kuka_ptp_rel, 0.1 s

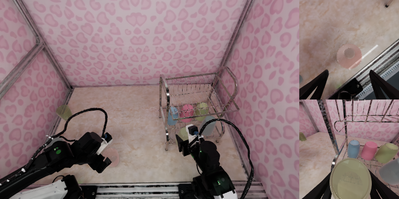R joints 17 10 21 -27 -3 -1, 213 -234 195, 90 31 -30, 33 -94 0, 68. L joints -51 49 47 -63 -5 -10, 133 160 144, 31 -26 -91, -65 -76 0, 93. Camera -132 -77 875, 64 1 -76, -1 -100 -2

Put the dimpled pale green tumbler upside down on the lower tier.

R: PTP_REL {A1 -1.85, A2 4.00, A3 -1.69, A4 5.51, A5 -2.50, A6 -0.82}
R: GRIP(27.7)
L: PTP_REL {A1 0.41, A2 1.87, A3 -0.57, A4 2.65, A5 0.28, A6 0.43}
L: GRIP(93.4)
